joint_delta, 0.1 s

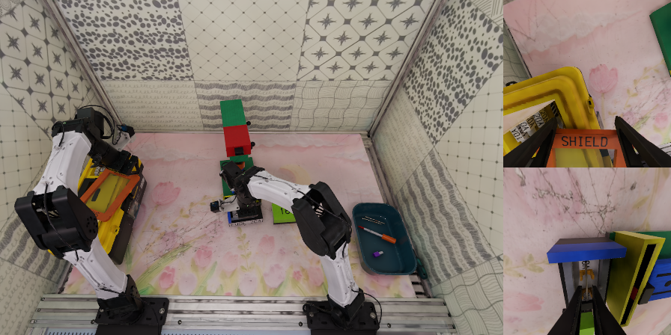R joints 44 119 89 -51 3 -57, 316 -13 51, 15 7 -99, 97 18 16, 16. L joints 14 107 103 -73 7 31, 394 383 193, 27 -9 -96, -31 -95 0, 80. Camera -120 -50 883, 60 2 -80, 2 -100 0

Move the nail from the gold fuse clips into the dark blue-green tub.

R499502495508499500501 L509482481484491505499
